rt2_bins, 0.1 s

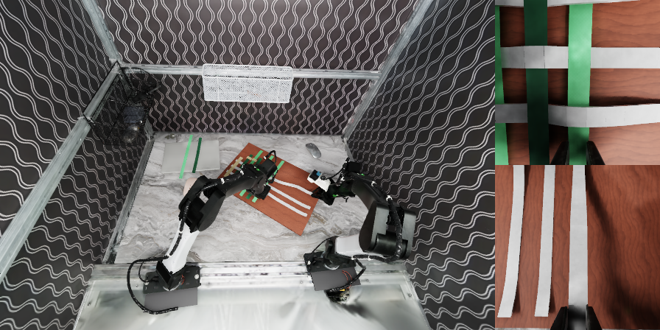R 263 -306 79, 36 44 -82, 77 -64 -1, 14. L 317 -63 32, 22 -18 -96, -63 -77 0, 14. Camera -142 83 885, 59 -11 -80, -12 -99 4

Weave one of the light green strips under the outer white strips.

0 128 128 128 128 128 128 230 128 128 128 128 128 128 235
